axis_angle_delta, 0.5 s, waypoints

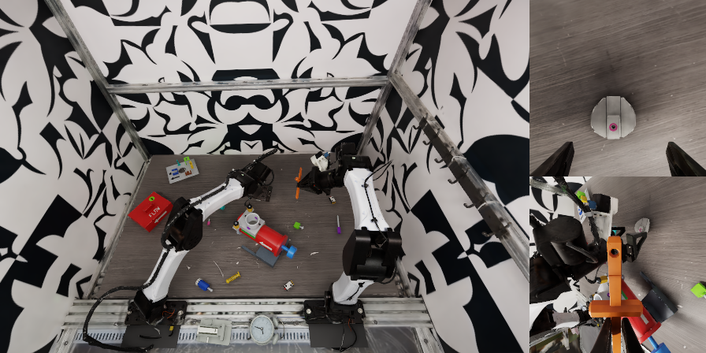R 354 -203 255, 25 73 -63, 2 -66 -75, 7. L 458 -44 62, 46 -12 -88, -27 -96 0, 81. Camera -133 -87 921, 62 1 -78, 0 -100 -2

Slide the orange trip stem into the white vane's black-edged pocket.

right position: -5.0 -10.6 -3.8; rotation: -0.99 -0.10 -0.08 39.3; gripper: 0.0
left position: 0.6 0.0 0.0; rotation: -0.16 -0.76 0.63 1.7; gripper: 8.1
